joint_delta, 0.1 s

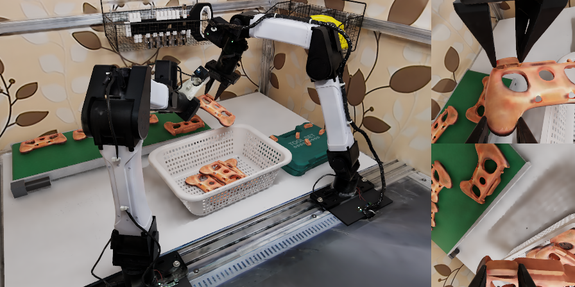R joints 23 112 114 -70 -11 77, 396 -93 214, 25 33 -91, -73 -55 -41, 30. L joints -36 93 63 1 15 35, 368 -12 207, 54 -71 -45, -84 -37 -41, 26. Camera -474 383 634, 74 -42 -52, -49 -87 -1

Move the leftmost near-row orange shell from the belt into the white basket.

R524497493491431499470 L493506509563511495474
